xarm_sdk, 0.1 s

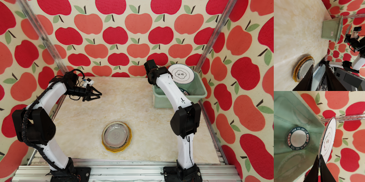R 485 -275 263, 50 -73 -46, 15 -46 88, 5. L 397 181 201, 15 -84 -52, 9 -51 85, 30. Camera -54 -55 793, 63 0 -77, 0 -100 0
right.set_servo_cartesian([485.0, -275.1, 263.1, 117.9, -6.8, 30.6])
right.set_gripper_position(45)
left.set_servo_cartesian([396.7, 180.7, 200.7, 121.4, -0.1, 10.0])
left.set_gripper_position(275)

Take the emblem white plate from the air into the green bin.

right.set_servo_cartesian([474.7, -294.3, 269.1, 114.5, -4.3, 25.6])
right.set_gripper_position(0)
left.set_servo_cartesian([396.7, 180.9, 201.8, 121.5, -0.2, 9.9])
left.set_gripper_position(273)
